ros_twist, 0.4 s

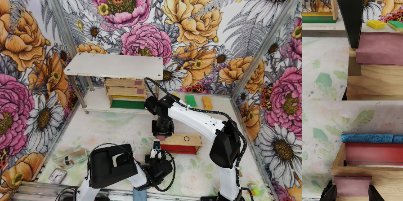R 275 -29 130, 1 0 -100, -4 -100 0, 43. L 262 -5 52, 98 -5 -19, -5 -100 -1, 7. Camera -113 50 790, 69 -3 -72, -1 -100 4

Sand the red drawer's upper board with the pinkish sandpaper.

right_twist: {linear: {x: 0.001, y: -0.001, z: 0.001}, angular: {x: 0.00, y: 0.00, z: 0.00}}
right_gripper: {position: 0.032}
left_twist: {linear: {x: 0.000, y: 0.000, z: 0.000}, angular: {x: 0.00, y: 0.00, z: 0.00}}
left_gripper: {position: 0.000}
